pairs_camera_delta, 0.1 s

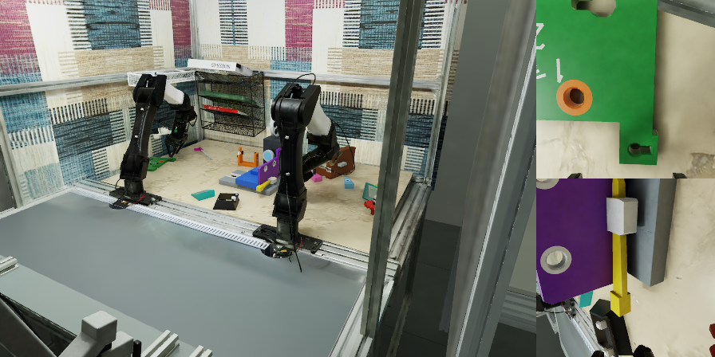R 54 -9 1314, -70 40 59, 52 86 4, 22. L -432 -119 1713, -29 88 39, 20 -34 92, 49. Camera 576, 0 -93 -37

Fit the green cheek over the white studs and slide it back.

R: position x=+0 y=+0 z=+0 grip=+1 | L: position x=-1 y=+10 z=+13 rotation rx=+1.5 ry=+1.3 rz=-1.6 grip=+1
